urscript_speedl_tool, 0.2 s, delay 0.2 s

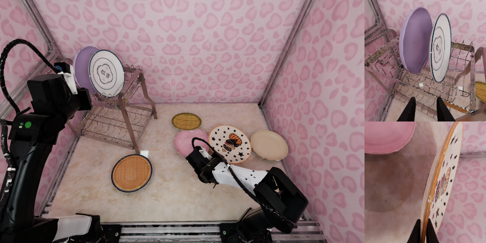R 179 775 424, 51 52 69, 41 -85 34, 6. L -353 425 492, -11 36 92, 99 0 12, 30. Camera 873, 0 77 64, 100 1 0

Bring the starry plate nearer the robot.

speedl(in_tool([-0.053, -0.076, -0.071, 0.08, 0.14, -0.01]), a=5) # right
rq_move(255) # right
speedl(in_tool([0.000, 0.000, 0.000, 0.00, 0.00, 0.00]), a=5) # left
rq_move(174) # left
